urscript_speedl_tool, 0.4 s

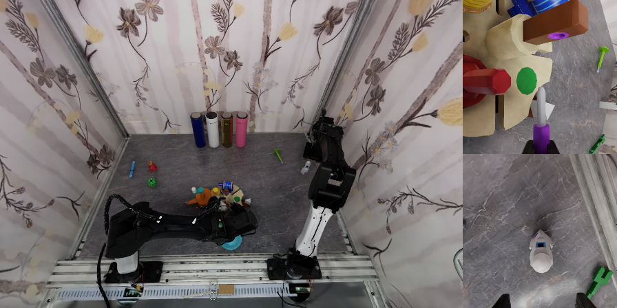R 386 738 586, 9 97 24, 93 0 -36, 47. L 32 775 355, 24 60 77, 51 -75 42, 10. Camera 877, 0 77 64, 100 0 0

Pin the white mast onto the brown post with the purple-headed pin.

speedl(in_tool([0.000, 0.000, 0.000, 0.00, 0.00, 0.00]), a=5) # right
rq_move(135) # right
speedl(in_tool([0.000, 0.000, -0.001, 0.00, -0.01, -0.01]), a=5) # left
rq_move(255) # left
